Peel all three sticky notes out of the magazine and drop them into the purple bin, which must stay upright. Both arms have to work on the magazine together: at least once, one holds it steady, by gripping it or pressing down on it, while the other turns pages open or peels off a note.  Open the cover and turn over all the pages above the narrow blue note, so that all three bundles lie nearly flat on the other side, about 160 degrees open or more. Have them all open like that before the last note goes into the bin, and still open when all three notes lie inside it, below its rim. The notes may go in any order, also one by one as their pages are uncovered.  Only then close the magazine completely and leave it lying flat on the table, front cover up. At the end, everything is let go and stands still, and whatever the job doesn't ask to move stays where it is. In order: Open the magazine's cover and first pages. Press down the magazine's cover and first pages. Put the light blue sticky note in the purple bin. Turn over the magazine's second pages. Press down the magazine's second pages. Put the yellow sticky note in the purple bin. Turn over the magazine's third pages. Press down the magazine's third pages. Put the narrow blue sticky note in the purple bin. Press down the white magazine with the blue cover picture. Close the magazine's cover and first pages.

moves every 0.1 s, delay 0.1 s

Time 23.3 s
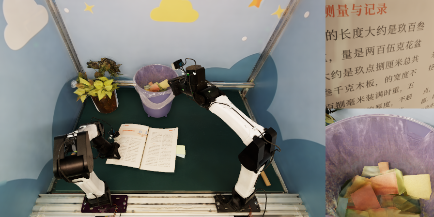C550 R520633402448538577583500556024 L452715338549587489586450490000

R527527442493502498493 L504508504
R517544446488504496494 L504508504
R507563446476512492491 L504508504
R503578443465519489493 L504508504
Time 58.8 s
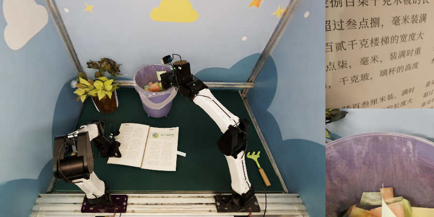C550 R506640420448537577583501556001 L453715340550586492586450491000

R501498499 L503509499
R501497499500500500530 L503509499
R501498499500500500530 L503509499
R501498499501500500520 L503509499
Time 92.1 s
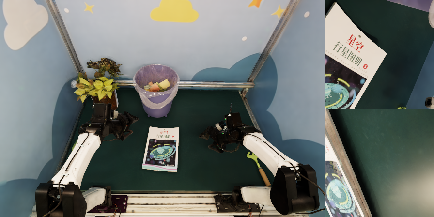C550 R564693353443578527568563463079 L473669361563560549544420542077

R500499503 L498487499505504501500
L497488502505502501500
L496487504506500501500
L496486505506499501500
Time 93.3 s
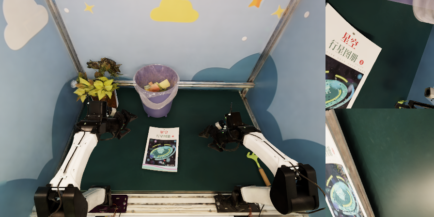C550 R564692354443577528568563463079 L473666361565558549546419536080

L500502500
L500503500
L500503499
L500503499
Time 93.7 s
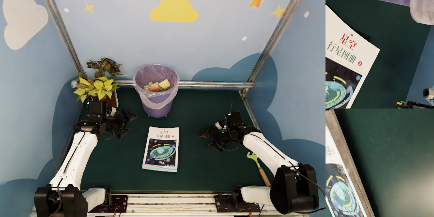C550 R564692354443577528568563463079 L473665361565558550545418536080

L500503499
L500503499
L500503499
L500502499
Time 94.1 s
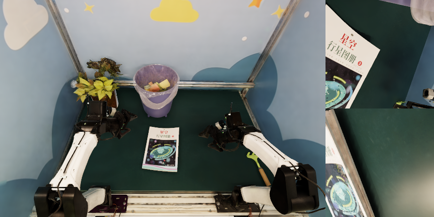C550 R564692354443577528568563463079 L473666361565558550545419537080

hold
hold
hold
hold
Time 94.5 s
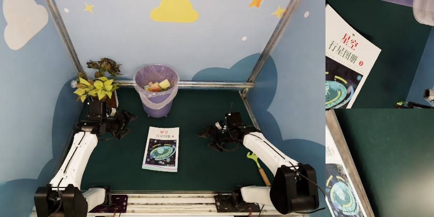C550 R564692354443577528568563463079 L473666361564558550545419537080

hold
hold
hold
hold
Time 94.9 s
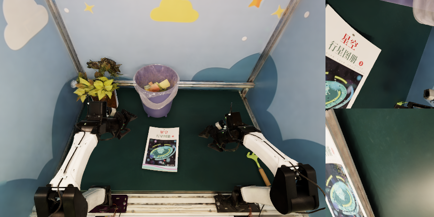C550 R564693354443578528568563463079 L473666361564558550545419537080

done
